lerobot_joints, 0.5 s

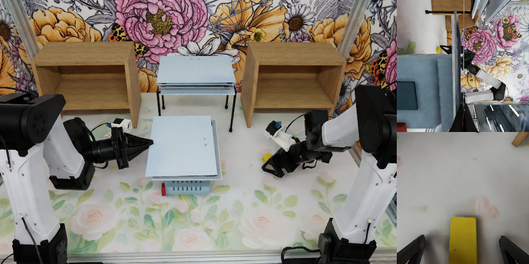R joints -7 100 41 -3 -30 -43, 351 -259 16, 46 45 -76, 70 -71 0, 89. L joints -4 110 25 88 74 -93, 299 122 143, 22 -98 1, 0 1 100, 1. Camera -246 11 664, 75 -3 -66, -3 -100 2
{"right_j1.pos": -6.7, "right_j2.pos": 100.0, "right_j3.pos": 41.2, "right_j4.pos": -3.3, "right_j5.pos": -29.9, "right_j6.pos": -42.9, "right_grip.pos": 99, "left_j1.pos": -3.8, "left_j2.pos": 109.7, "left_j3.pos": 24.6, "left_j4.pos": 88.0, "left_j5.pos": 73.9, "left_j6.pos": -93.2, "left_grip.pos": 1}

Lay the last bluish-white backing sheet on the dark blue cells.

{"right_j1.pos": -6.7, "right_j2.pos": 100.0, "right_j3.pos": 41.2, "right_j4.pos": -3.3, "right_j5.pos": -29.9, "right_j6.pos": -42.9, "right_grip.pos": 99, "left_j1.pos": -4.2, "left_j2.pos": 109.9, "left_j3.pos": 23.1, "left_j4.pos": 89.5, "left_j5.pos": 73.6, "left_j6.pos": -92.7, "left_grip.pos": 0}
